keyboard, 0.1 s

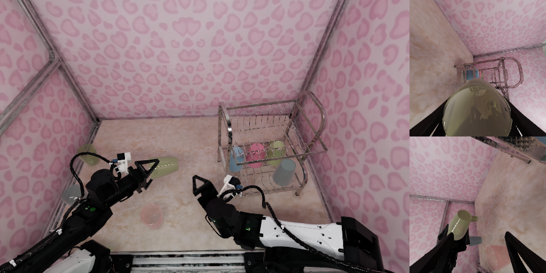R -28 671 341, -45 24 86, 33 94 -10, 85. L -192 645 400, 70 14 70, 24 -97 -4, 76. Camera 875, -2 76 64, 100 2 0

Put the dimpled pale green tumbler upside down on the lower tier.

R> a10 r5 w1 q1 j2 L> d2 r2 s1 l1 x40
